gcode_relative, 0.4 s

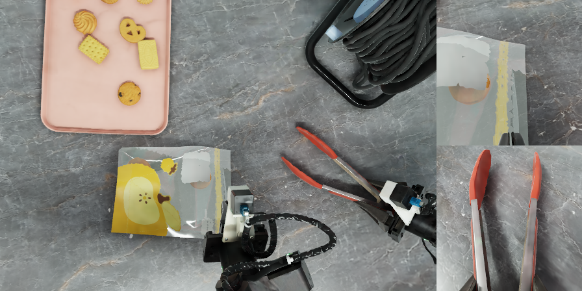R 267 -250 35, 44 67 -60, 84 -54 2, 42. L 244 22 36, 70 0 -71, 2 -100 1, 2. Camera 293 209 854, 8 -21 -98, -1 -98 20

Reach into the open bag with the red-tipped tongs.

T1 G91 G1 X-1.1 Y-2.9 Z-11.8 A0.9 B-0.6 C0.1 S41.5
T2 G91 G1 X-2.1 Y0.8 Z0.0 A1.5 B0.0 C-0.5 S0.0
